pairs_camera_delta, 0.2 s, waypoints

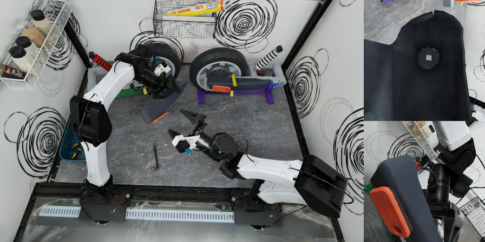R -15 4 704, -78 -60 16, 47 -75 -46, 87. L -38 -117 843, 77 38 51, 62 -29 -73, 65. Camera 886, 0 -49 -87

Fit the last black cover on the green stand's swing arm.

R: position x=-5 y=-17 z=-41 rotation rx=+11.7 ry=-4.2 rz=-6.2 | L: position x=-10 y=-16 z=-50 rotation rx=-8.8 ry=+0.7 rz=-11.3 grip=-40
